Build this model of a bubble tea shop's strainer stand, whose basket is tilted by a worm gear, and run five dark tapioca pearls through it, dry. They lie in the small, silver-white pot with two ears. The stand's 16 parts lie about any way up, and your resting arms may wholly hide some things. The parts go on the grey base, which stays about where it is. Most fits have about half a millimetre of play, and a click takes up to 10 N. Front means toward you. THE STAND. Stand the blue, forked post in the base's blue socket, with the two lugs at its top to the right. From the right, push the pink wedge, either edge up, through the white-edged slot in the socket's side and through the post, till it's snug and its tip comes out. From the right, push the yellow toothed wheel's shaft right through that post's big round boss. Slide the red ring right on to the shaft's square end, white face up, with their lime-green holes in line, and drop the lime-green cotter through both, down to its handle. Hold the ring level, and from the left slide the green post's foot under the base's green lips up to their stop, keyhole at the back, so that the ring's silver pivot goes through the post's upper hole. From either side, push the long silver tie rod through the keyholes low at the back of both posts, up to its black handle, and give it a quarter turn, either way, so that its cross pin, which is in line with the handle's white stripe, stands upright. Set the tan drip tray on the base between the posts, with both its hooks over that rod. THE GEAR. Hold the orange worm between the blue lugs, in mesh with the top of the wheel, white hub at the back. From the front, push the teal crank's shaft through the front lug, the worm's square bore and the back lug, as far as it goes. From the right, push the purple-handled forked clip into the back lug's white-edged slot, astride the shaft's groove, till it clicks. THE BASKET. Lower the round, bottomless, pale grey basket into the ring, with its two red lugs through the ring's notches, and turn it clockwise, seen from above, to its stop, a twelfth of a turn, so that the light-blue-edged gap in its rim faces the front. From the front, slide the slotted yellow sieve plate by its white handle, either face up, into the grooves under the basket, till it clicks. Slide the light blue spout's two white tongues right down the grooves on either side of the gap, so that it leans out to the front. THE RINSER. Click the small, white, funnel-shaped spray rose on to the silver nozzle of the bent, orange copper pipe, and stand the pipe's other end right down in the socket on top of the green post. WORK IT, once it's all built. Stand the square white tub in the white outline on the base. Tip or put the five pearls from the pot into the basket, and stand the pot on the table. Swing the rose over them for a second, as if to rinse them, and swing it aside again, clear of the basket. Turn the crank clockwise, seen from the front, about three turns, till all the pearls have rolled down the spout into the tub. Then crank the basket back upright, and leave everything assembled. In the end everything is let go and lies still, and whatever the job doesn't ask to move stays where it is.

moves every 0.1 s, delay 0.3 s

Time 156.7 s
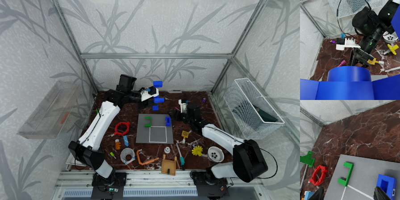C550 R539678370438546564575560529064 L512628355587545519506528404036

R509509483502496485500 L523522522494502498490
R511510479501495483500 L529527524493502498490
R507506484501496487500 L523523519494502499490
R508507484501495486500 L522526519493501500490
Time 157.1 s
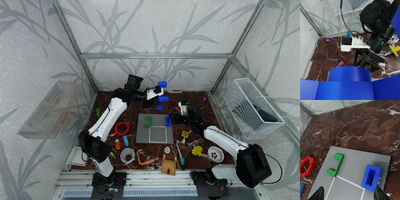C550 R543681365445555563583546532064 L519636362588546514504522402036

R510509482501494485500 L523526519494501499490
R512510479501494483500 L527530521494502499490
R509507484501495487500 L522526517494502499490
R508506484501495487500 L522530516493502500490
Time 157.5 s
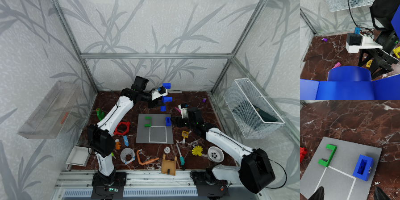C550 R546683360451562561587534535064 L526644367588547510502516401036

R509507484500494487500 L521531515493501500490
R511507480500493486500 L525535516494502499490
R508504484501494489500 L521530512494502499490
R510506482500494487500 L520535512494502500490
